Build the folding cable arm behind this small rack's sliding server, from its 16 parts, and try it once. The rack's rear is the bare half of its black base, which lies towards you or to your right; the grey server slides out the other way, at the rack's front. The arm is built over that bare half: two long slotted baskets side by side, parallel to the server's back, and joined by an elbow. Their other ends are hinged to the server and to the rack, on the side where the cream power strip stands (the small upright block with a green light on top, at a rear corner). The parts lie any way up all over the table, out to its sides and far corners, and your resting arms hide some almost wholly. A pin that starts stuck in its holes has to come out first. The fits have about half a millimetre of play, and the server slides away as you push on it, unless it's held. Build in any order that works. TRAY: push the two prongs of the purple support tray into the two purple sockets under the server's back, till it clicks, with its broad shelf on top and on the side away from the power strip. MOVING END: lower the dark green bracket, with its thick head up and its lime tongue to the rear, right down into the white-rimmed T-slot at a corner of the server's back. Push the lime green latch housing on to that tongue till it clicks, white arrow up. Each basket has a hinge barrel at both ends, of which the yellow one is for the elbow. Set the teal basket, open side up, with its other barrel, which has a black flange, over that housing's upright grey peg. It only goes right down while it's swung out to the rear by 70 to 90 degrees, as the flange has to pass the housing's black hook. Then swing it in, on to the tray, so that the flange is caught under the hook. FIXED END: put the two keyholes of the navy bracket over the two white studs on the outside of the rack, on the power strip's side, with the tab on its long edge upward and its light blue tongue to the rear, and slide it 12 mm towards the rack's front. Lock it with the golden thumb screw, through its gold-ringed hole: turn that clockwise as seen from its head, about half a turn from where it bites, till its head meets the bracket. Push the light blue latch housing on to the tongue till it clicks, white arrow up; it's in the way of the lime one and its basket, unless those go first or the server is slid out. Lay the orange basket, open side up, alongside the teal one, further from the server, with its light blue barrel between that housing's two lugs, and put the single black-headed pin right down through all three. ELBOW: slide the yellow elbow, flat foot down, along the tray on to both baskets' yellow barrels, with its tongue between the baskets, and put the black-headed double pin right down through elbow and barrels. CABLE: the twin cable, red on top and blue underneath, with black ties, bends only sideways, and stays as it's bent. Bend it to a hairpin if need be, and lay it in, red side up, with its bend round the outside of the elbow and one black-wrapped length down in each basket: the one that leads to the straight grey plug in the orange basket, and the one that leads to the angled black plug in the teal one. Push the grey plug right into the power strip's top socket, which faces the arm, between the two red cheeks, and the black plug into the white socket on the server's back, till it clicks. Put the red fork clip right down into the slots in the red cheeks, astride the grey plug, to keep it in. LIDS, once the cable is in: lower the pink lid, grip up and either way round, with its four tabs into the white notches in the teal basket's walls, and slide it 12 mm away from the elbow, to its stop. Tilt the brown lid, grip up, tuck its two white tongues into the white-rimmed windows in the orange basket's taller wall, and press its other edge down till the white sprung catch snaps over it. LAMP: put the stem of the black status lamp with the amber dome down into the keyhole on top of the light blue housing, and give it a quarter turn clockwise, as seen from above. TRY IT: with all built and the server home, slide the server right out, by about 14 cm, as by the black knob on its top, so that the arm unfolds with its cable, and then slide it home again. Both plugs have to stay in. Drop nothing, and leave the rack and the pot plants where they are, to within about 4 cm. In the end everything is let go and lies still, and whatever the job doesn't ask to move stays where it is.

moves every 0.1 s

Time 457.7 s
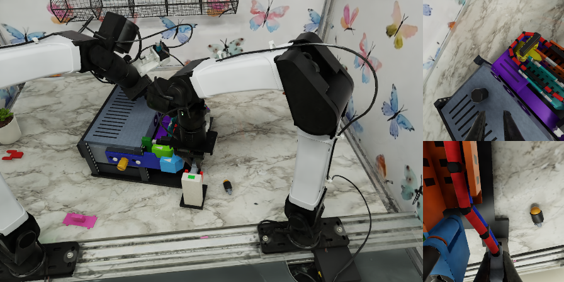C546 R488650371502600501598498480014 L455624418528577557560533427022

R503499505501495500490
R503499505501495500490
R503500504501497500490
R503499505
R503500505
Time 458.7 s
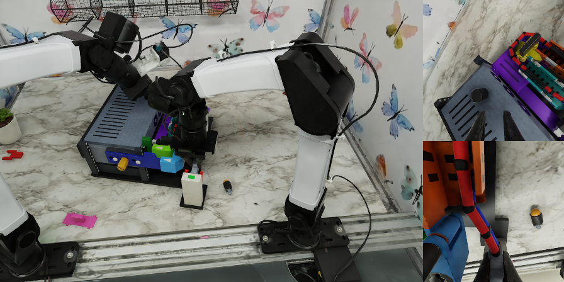C546 R489650371502600500599498485014 L455624418528577557560533427022

R501499503
R500499502
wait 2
R500499499
R500499496
R500499494
R500499493
R500499491499500499490
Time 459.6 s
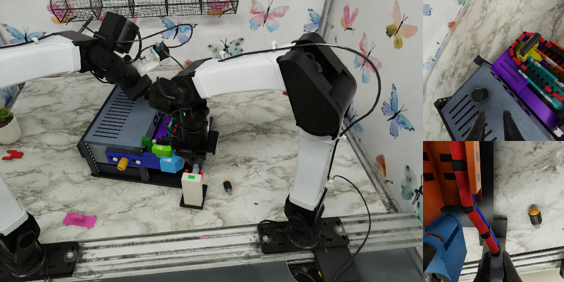C546 R489650370502600500599498485014 L455624418528577557560533427022

R499499489
R499500488498500499490
R499500485497500499490
R500500486497500499490
R500500487497499499490
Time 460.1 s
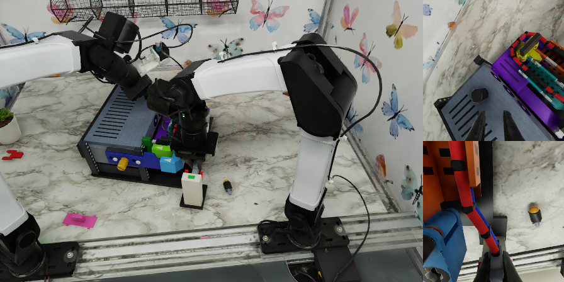C546 R489649369502600501599498484014 L455624418528577557560533427022

R500501488497499500490
R500501489496499499490
R500501489496499499490
R500501489496499499490
R500501489497499499490
R500501489496499499490
R501502490496499499490
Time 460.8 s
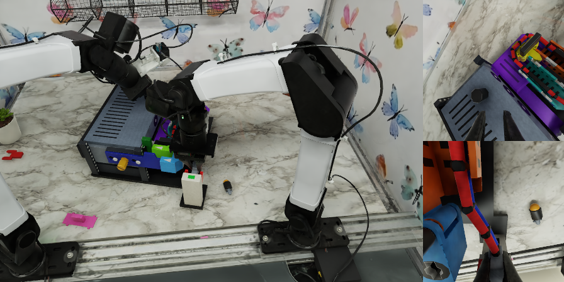C546 R489649368502600501599498484014 L455624418528577557560533427022

R501502494497500499490
R501501494497500499490
R501501494497500499490
R501501494497500500490
R501501494497500500490
R501501494497500500490
R501501494497500500490
R501501494497500499490
R501501494497500500490
R501501494497500500490
R501501491496499500490
R501501489495499500490
R500501486494499500490
R500501484494498500490
R500501484494499500490
R500501484494499500490
R500501484494499500490
R500501484493499500490
R500501484493499500490
R500501484493499500490
R500501484493499500490
R500501484493499500490
R500501484493499500490
R500501484493499500490
R500501484493499500490
R500501484493499500490
R500501484493499500490
R500501487495499500490
R500500490496499500490
R500500493497499500490
R500500496499500500490
R500500499
R500500498500500500514
R500500498500500500509
R499500498500500500507
R497499503
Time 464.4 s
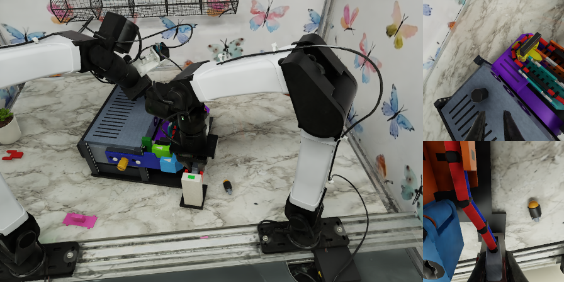C546 R489649367503600500599497483023 L455624418528577557560533427022

R498499503
R498499503
R498499503
R498499503
R498499503
R498499503
R498499502
R498499502
R498499502
R498499502
R498499502
R498499502
R498499502
R498499502
R498499502
R498499502
R498488503 L502501504496506502500
R498477503 L504503508493513504500
R499467504 L506503512490518504500
